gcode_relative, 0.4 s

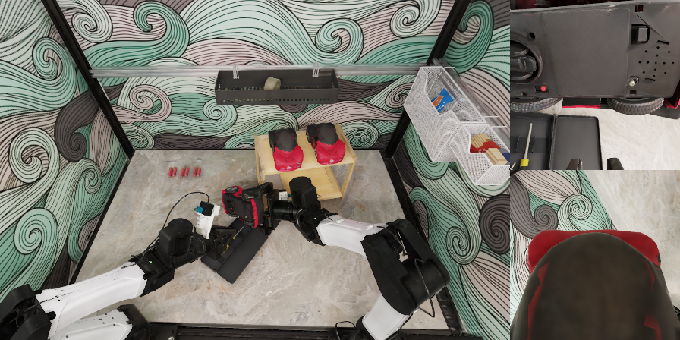R 320 14 183, 27 93 -26, -51 -9 -86, 89. L 251 67 155, 61 -68 -40, -58 -73 37, 18. Camera -128 -43 859, 66 5 -75, 3 -100 -4

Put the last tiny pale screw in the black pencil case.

T1 G91 G1 X0.0 Y0.0 Z0.0 A0.0 B0.0 C0.0 S71.5
T2 G91 G1 X6.1 Y-8.9 Z1.7 A-1.3 B0.0 C0.0 S16.3
